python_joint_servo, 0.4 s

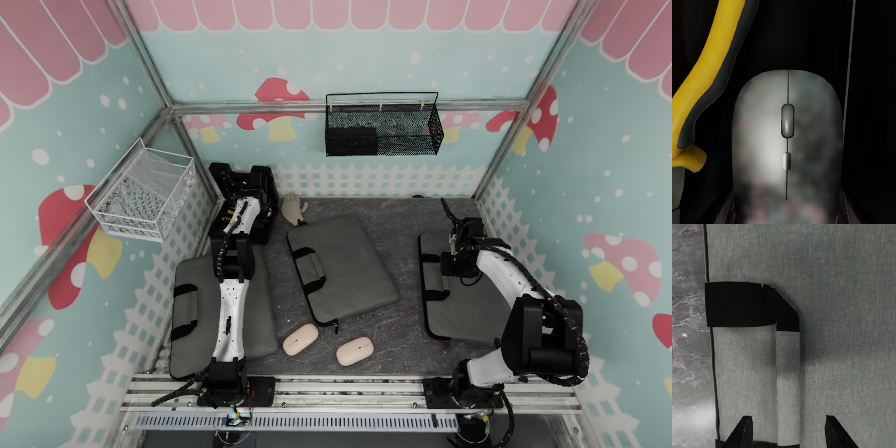R joints -4 87 61 -46 1 3, 329 -327 103, 32 -4 -95, -12 -99 0, 42. L joints 1 154 142 -45 -10 -82, 639 346 39, 52 19 -83, 85 -10 52, 58. Camera -124 34 883, 63 1 -77, 1 -100 0
right.servo_j([-0.078, 1.521, 1.072, -0.795, 0.015, 0.058])
right.gripper.move(0.042)
left.servo_j([0.011, 2.694, 2.483, -0.784, -0.168, -1.437])
left.gripper.move(0.058)

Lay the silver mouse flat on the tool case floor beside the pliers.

left.servo_j([0.007, 2.688, 2.484, -0.833, -0.183, -1.443])
left.gripper.move(0.053)
